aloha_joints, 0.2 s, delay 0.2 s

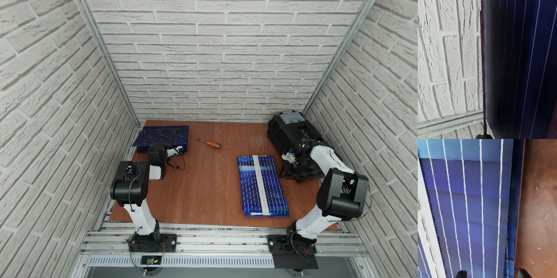R joints -14 96 71 -71 -17 -16, 279 -323 98, -2 31 -95, 0 -95 -32, 40. L joints 1 105 41 45 -2 89, 477 316 102, 94 5 -33, -33 -2 -94, 2. Camera -122 63 878, 64 0 -77, 1 -100 0
[0.018, 1.835, 0.717, 0.782, -0.040, 1.560, 0.02, -0.241, 1.682, 1.243, -1.233, -0.304, -0.279, 0.42]

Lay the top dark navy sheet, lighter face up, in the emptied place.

[0.001, 1.608, 0.931, 0.221, -0.049, 1.418, 0.00, -0.241, 1.682, 1.243, -1.233, -0.304, -0.279, 0.43]
